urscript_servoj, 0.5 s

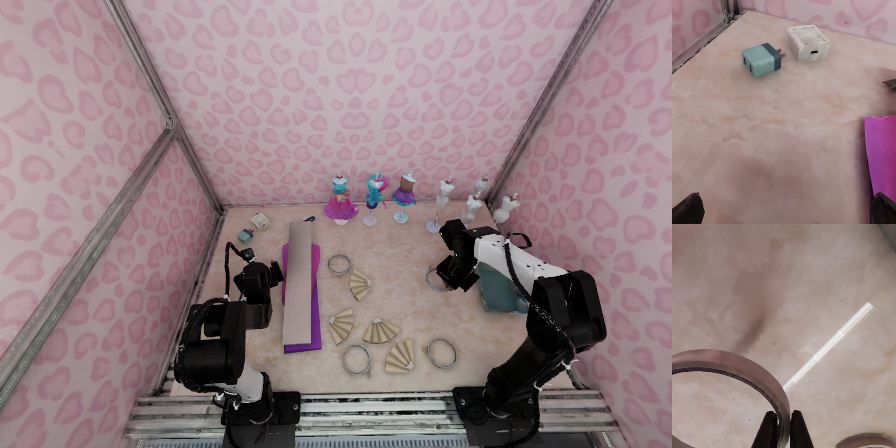R joints 11 98 71 -63 3 64, 299 -254 79, 0 -5 -100, -79 -61 3, 6. L joints 2 90 24 38 -13 -11, 385 358 74, 84 26 -47, 34 -94 8, 93. Camera -105 90 878, 64 1 -77, -2 -100 -2
servoj([0.1988, 1.7067, 1.2330, -1.0925, 0.0533, 1.1143]) # right
rq_move(238) # right
servoj([0.0428, 1.5704, 0.4205, 0.6682, -0.2262, -0.1997]) # left
rq_move(0) # left

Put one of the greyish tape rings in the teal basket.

servoj([-0.0130, 1.6800, 1.2464, -1.1205, 0.0545, 1.1982]) # right
rq_move(255) # right
